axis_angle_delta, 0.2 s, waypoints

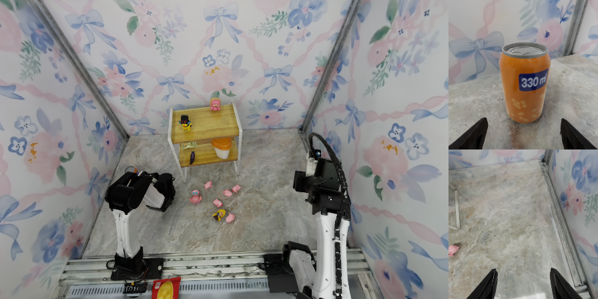R 249 -365 260, 69 -13 -71, -18 -98 0, 55. L 383 364 47, 50 86 -13, 87 -50 0, 81. Camera -100 -71 892, 62 1 -78, -3 -100 -3

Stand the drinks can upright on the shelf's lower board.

right position: 0.0 0.0 0.0; rotation: -0.41 0.76 -0.50 0.1; gripper: 5.5
left position: 0.1 0.2 -0.1; rotation: -0.82 0.56 0.06 0.1; gripper: 8.1
